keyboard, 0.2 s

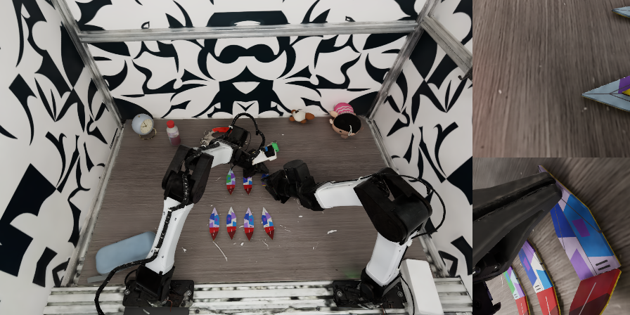R 102 836 506, -57 63 53, 45 78 -44, 34. L 105 866 583, 77 64 1, 1 0 -100, 2. Camera 882, -1 80 60, 100 1 0

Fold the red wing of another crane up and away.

R> r1 w12 L> x1
